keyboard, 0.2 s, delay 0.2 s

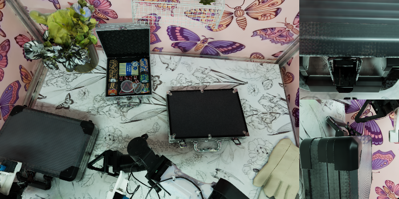R -175 664 62, -96 25 -10, -26 -96 9, 82. L -424 696 9, 12 88 45, 98 -2 -22, 4. Camera 775, -1 91 42, 100 1 0

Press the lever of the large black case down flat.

L> f10 w3 x1
